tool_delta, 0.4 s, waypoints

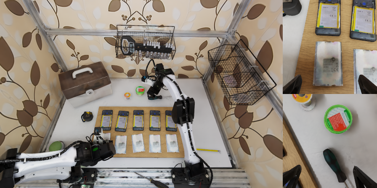R 81 797 640, -32 93 20, 46 -3 89, 91. L -215 819 276, -3 78 63, 100 -2 7, 92. Camera 894, 1 79 61, 100 -1 0

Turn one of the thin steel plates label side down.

R506505485498504503501 L500499500500501501500
